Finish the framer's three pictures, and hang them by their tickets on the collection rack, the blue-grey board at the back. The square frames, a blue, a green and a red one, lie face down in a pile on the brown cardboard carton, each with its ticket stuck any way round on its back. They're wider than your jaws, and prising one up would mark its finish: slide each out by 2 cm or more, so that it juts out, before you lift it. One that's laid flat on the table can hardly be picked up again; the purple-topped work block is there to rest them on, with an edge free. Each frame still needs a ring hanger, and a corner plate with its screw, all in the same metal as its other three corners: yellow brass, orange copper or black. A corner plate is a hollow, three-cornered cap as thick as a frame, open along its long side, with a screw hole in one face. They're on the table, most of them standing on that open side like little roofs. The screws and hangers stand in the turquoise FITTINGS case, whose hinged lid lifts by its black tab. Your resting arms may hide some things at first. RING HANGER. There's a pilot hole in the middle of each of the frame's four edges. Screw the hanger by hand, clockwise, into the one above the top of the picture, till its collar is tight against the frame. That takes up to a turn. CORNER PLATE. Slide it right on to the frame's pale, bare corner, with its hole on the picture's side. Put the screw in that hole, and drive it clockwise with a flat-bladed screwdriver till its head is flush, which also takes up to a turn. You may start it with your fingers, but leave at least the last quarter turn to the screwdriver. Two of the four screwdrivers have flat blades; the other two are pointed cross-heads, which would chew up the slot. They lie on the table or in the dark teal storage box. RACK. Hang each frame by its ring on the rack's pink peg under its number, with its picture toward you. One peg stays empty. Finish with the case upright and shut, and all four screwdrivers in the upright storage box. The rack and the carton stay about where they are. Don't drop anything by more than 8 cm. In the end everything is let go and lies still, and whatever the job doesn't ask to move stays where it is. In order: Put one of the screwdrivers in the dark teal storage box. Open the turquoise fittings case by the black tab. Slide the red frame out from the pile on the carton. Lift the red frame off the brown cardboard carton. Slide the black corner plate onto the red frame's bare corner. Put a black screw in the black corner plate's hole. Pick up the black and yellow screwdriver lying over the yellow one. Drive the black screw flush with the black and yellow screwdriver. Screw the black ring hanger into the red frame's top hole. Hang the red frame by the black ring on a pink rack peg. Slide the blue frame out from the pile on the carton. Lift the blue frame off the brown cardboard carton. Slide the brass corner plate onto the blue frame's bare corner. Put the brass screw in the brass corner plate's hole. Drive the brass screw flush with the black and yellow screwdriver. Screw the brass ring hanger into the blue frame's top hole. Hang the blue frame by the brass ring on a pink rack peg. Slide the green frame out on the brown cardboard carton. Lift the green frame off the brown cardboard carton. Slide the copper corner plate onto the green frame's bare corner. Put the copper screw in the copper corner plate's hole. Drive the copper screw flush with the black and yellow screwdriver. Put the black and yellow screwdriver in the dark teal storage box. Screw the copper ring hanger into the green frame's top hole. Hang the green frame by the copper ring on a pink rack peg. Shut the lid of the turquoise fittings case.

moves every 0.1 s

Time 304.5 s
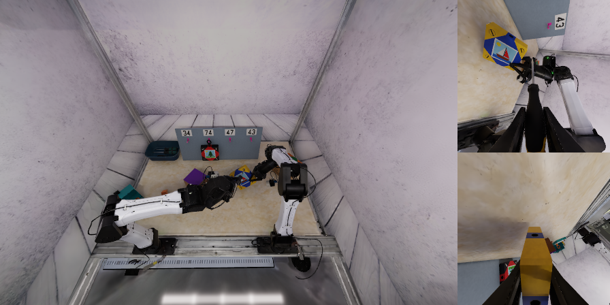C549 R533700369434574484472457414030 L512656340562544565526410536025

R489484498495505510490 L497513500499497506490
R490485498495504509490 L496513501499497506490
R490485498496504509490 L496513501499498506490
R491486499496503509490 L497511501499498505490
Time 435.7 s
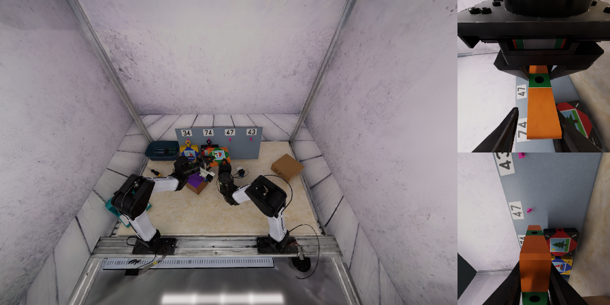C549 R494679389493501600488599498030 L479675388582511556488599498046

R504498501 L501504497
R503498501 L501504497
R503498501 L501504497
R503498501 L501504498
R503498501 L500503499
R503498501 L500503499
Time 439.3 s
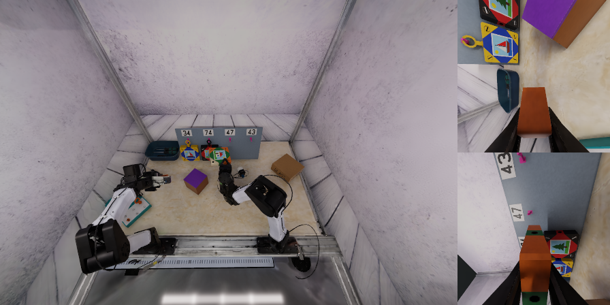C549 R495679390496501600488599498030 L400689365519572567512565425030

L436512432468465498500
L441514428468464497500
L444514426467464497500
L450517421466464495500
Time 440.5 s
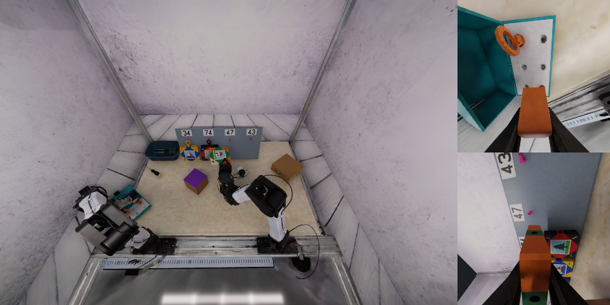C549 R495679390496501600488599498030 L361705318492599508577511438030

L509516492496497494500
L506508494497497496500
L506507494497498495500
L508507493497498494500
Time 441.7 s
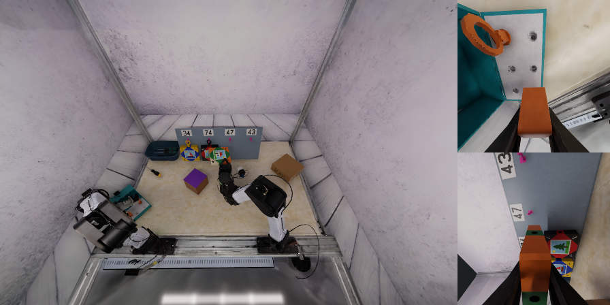C549 R495679390496501600488599498030 L363708316497600504580505440030

L499499502
L499499502
L499499501
L499499501
L499499501
L499499502
L499499501
L500490500
L501481499
L501472502501497501500
L501468504501494501500
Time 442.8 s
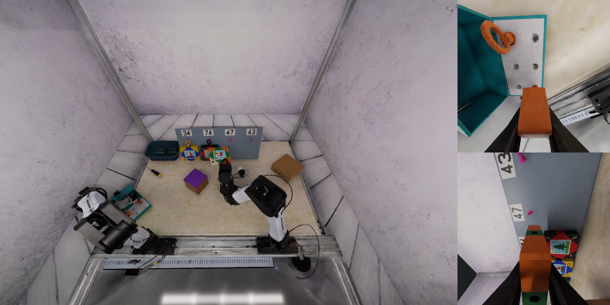C549 R495679390496501600488599498030 L362703316496600504580506441030

L505470515504485503500
L510474527507478505500
L516477546513474507500
L517478560518471510500
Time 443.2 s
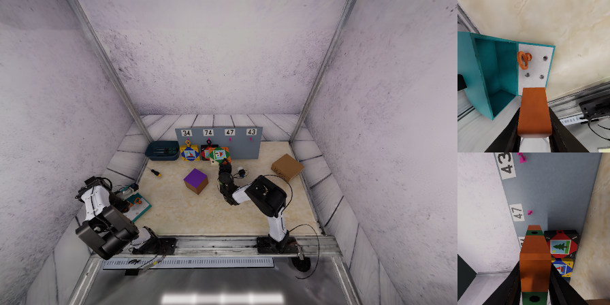C549 R495679390496501600488599498030 L367696326491599511587513453030

L521485571524468508500
L524490577530465505500
L532504574533461497500
L540515570534459490500
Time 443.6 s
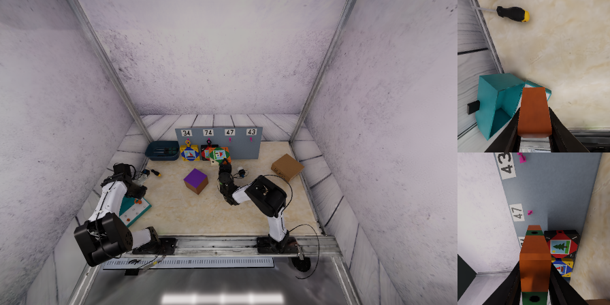C549 R495679390496501600488599498030 L381697347486595529595521478030

L542526554531458486500
L541532542528458483500
L529528530523462485500
L518520525521467488500
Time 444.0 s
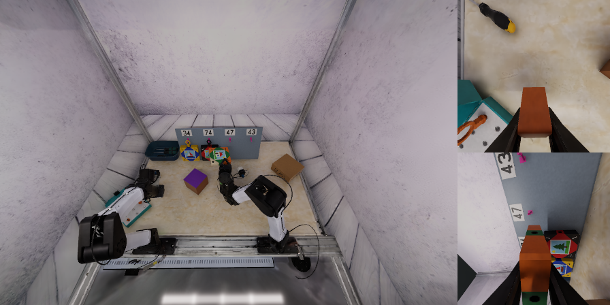C549 R495679390496501600488599498030 L398710354490591540599506511030

L507514522517476494500
L501514519514483497500
L496515516511490500500
L494516514509493502500
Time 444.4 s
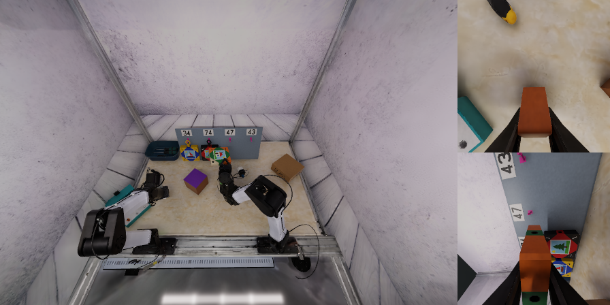C549 R495679390496501600488599498030 L400718355490589544597498526030

L494516510506495503500
L494517506504496503500
L494510506504497503500
L494504507505498504500
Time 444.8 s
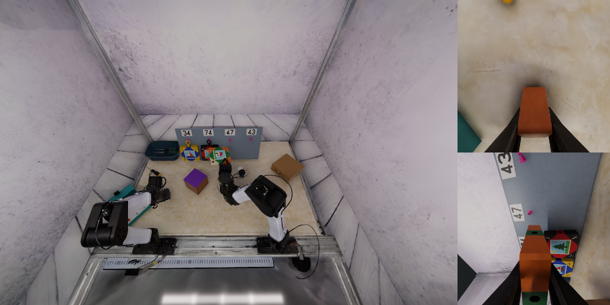C549 R495679390496501600488599498030 L400724354489590543596498528030

L494498509505498504500
L494497508505498504500
L494498506504498504500
L494498506504498504500
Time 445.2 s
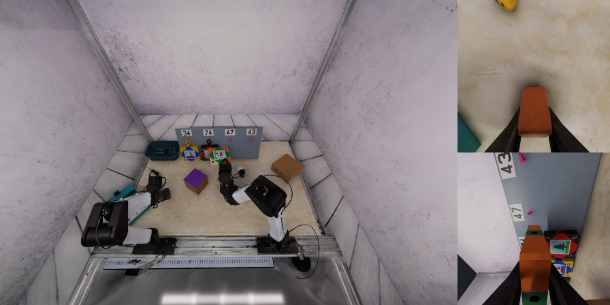C549 R495679390496501600488599498030 L400723355488588545596499528030

L495499504503498503500
L497499503
L498499501
hold
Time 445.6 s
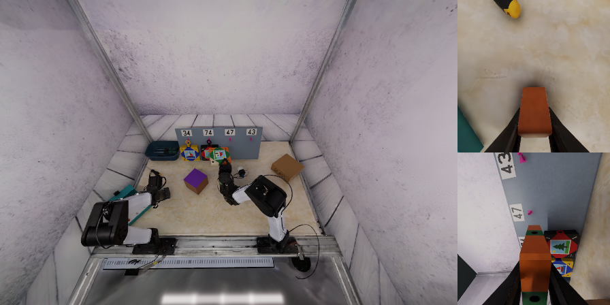C549 R495679390496501600488599498030 L399723356485587547596500530030

hold
hold
L501500499499501500514
L501500499499501500508
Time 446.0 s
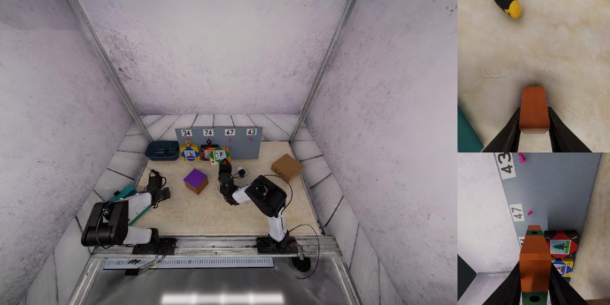C549 R495679390496501600488599498030 L399723356485587547595500530037

L501500500
L500500500
L500500500
hold
hold
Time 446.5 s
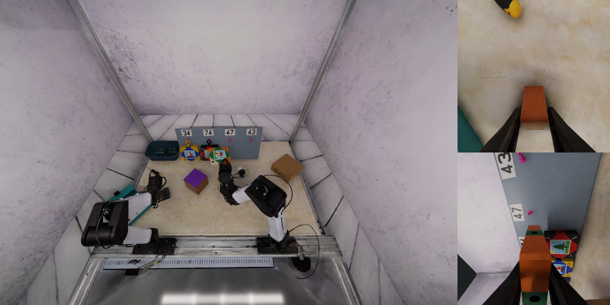C549 R495679390496501600488599498030 L399723356485587547595500530038

hold
hold
hold
L501499502
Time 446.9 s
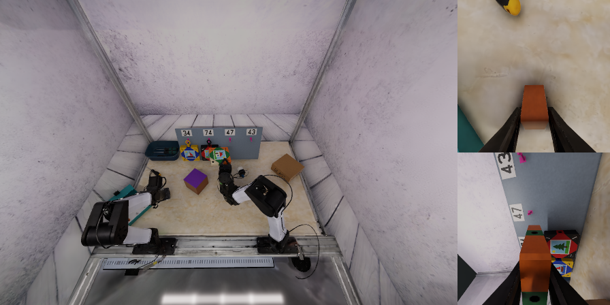C549 R495679390496501600488599498030 L399723356485588546596501529038

L501499502
hold
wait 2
L500499501501500500494
L500499501501499500494
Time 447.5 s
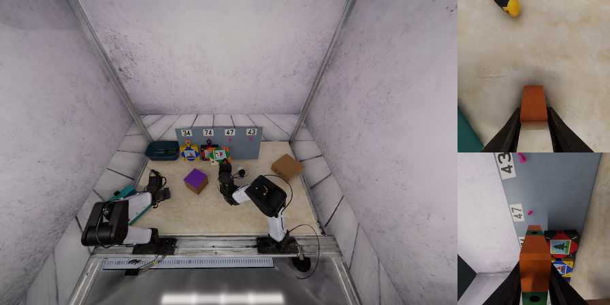C549 R495679390496501600488599498030 L399723356486587546596500529034

L500499501501499500488
L500499501501499500488
L500499500501500500488
L500500500501500500494
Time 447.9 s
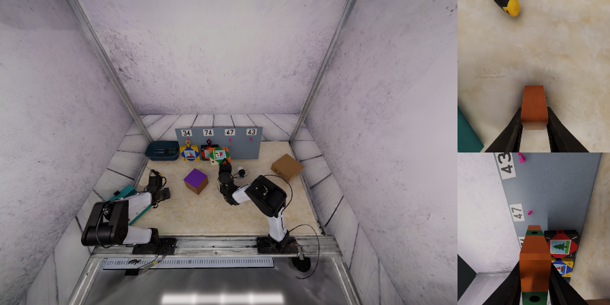C549 R495679390496501600488599498030 L399723356486587546596500529029

L500500500501500500494
L500500500501500500494
L500500500500500500504
hold
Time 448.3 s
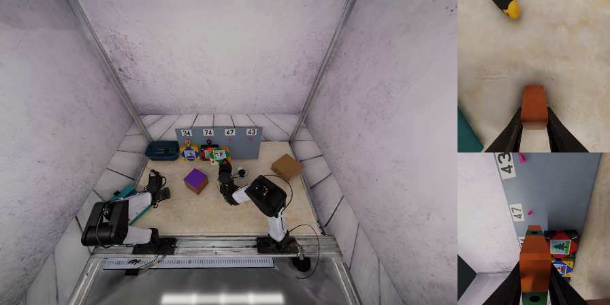C549 R495679390496501600488599498030 L399723357486587547596500529029

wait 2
L500492497
L500483495498500500500
L502473498499502500500
L504467503500504500500
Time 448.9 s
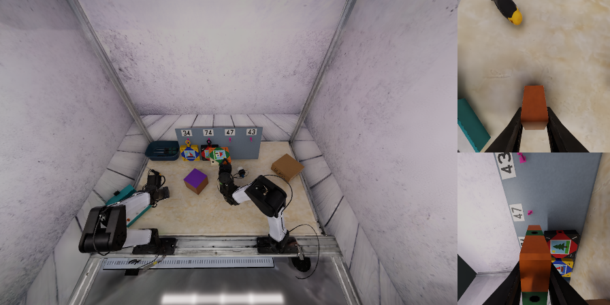C549 R495679390496501600488599498030 L399718357486587548596500529029

L510468510504513501500
L516473514507522502500
L524472518511532505500
L530466524516539508500
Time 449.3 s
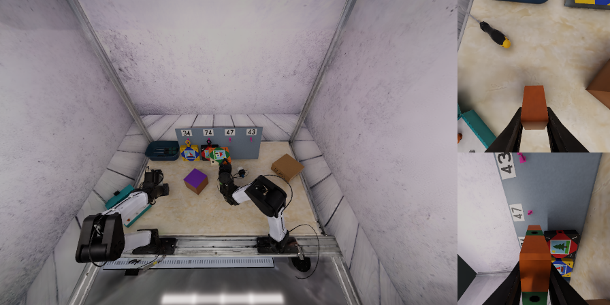C549 R495679390496501600488599498030 L403710360493583556599501510029

L536458529522544512500
L540454530526546515500
L543452527529547518500
L545453523530547519500
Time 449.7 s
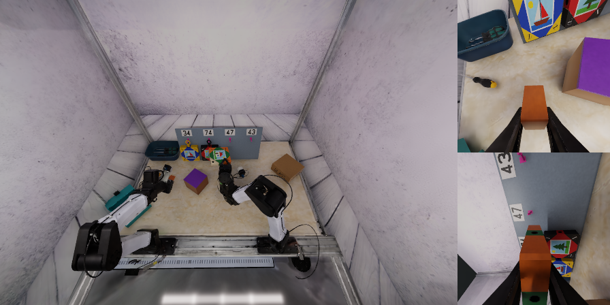C549 R495679390496501600488599498030 L414699368511569572594516470029

L547455518532546521500
L549457515533545522500
L551458510535544522500
L551456508536543522500
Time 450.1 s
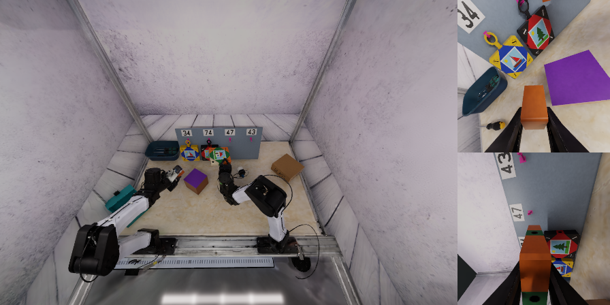C549 R495679390496501600488599498030 L428689372533552579568545442029

L552457504538542522500
L552459502540541522500
L553464499541540521500
L552469496541540521500
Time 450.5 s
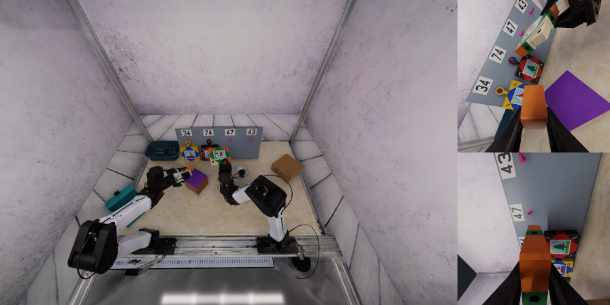C549 R495679390496501600488599498030 L443679373555534576532576443029

L551473493543539520500
L550473491545538519500
L549476489545536517500
L548478488545534515500
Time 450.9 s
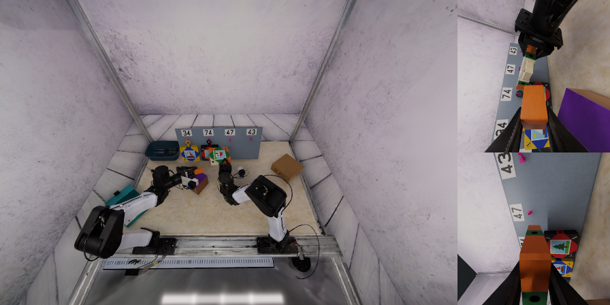C549 R495679390496501600488599498030 L457676371576522561499595468029

L544484497536527510500
L540489508527520506500
L531490517518512503500
L524491521512507501500
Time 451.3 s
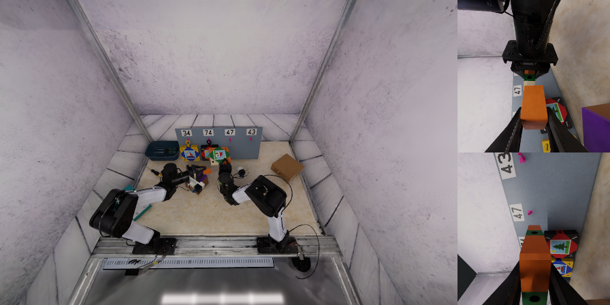C549 R495679390496501600488599498030 L469677373585516550487599490029

L514489514508504500500
L508491508506503499500
L504493502504502499500
L503495502503502499500
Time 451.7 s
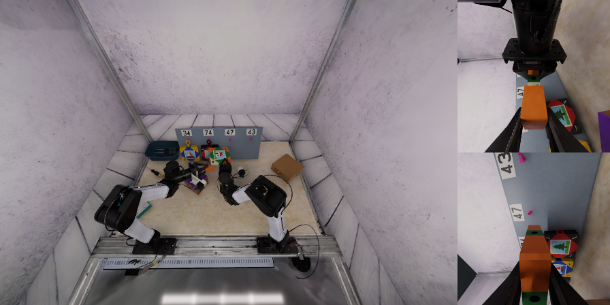C549 R495679390496501600488599498030 L471675375586514549487599495029

L503496501502502499500
L503497501
L503497501
L502497501
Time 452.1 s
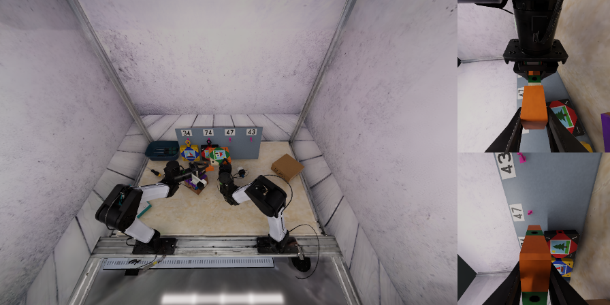C549 R495679390496501600488599498030 L472675376587513548487599496029

L501498500
hold
hold
hold
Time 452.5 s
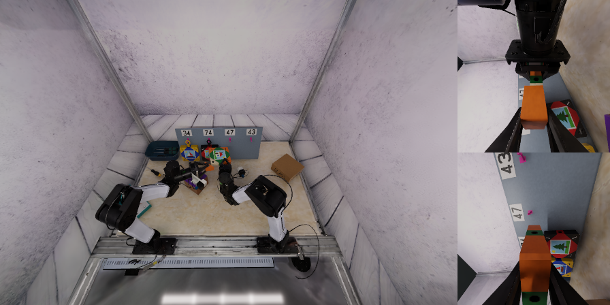C549 R495679390496501600488599498030 L472674376587512548488599497029

hold
L501502503
L503502505500501500500
L505503507
L505502507
L505502507501502500500
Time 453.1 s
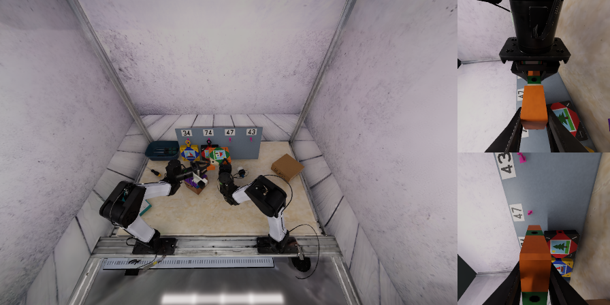C549 R495679390496501600488599498030 L473676378587513547488599496029

L503500505
L501499503
hold
hold
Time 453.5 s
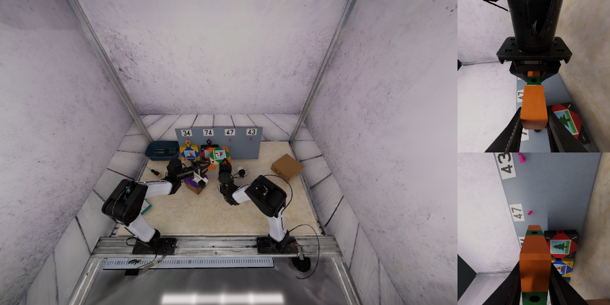C549 R495679390496501600488599498030 L474676379588512546488599497029

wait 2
L500500502
L501500503
L502500504
L502501505
